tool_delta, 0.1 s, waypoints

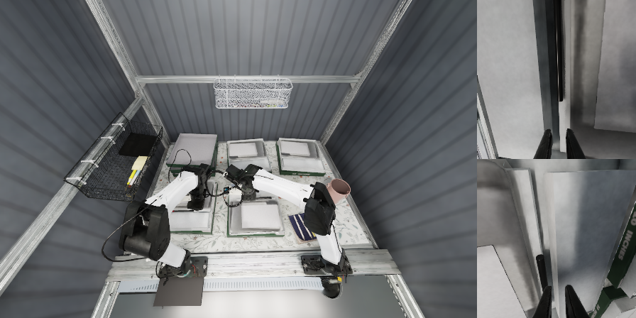R 52 699 342, 12 96 25, -1 -25 97, 12. L -203 711 273, -16 97 -16, 3 16 99, 11. Camera 798, 0 78 63, 100 1 0

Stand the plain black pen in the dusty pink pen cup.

R492492506504495498499 L503489503505501498501
